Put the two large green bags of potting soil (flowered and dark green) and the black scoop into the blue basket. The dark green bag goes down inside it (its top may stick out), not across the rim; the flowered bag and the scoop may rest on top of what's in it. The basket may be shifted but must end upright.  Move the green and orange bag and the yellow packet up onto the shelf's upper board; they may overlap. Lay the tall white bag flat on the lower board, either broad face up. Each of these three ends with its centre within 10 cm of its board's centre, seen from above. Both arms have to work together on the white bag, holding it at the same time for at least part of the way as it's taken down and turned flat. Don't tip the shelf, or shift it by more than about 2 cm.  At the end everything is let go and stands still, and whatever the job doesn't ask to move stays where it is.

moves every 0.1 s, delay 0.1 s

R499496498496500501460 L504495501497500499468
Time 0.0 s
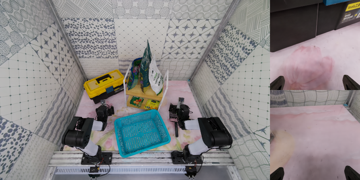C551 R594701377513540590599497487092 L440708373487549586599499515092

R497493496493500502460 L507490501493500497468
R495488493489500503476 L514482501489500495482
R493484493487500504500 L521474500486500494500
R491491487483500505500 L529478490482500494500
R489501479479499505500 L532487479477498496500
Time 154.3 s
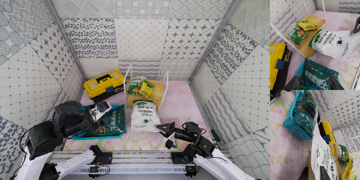C551 R534662310407517533502413550016 L471619314561549562555530422049

R483501518501513522490
R488509527501513514490
R495512535502513506490
R500511538505513503490
R504508538507512501490
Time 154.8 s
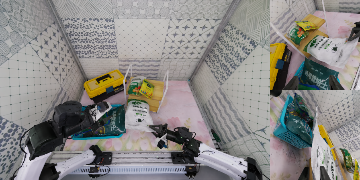C551 R525669315408507538515415551016 L471619314561549562555530422049

R506505537509510500490
R505504536509509499490
R505505536508508498490
R503504537507508497490
R502501538507508496490
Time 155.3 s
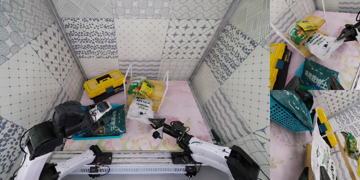C551 R527678330415513551515413548016 L471619314561549562555530422049

R500493539511507496490
R499487538514505496490
R499488538517504494490
R499492538518503491490
R499496536517503491490
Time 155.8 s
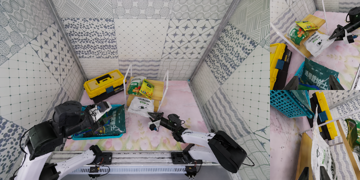C551 R527682345420518558510409541016 L471618314561549562555530422049

R500500535516503491490
R500502529513502494490
R501503524510502497490
R501505517507501499490
R501508512505501500490
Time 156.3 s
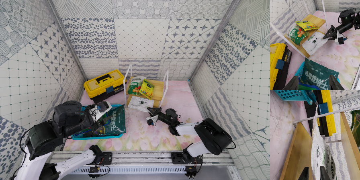C551 R527686357423519561501405531016 L471618314561549562555531422049

R501509509504501501490
R501510507503502501490
R502504506503502501490
R502503504502502501490
R502503503
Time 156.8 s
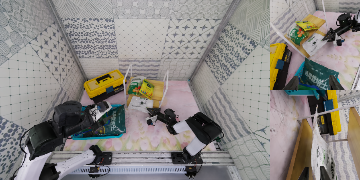C551 R527693359423520561500405532016 L471618314561549562555531422049

R502505503501502501490
R502507502
R503508501
R503508501499502500490
R504508500499502499490
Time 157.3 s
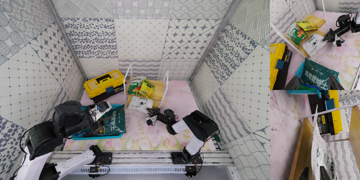C551 R527695359423520561501405532016 L471618314561549562555531422049

R504509500498502499490
R504507500
R503507499
R503505499
R503505499
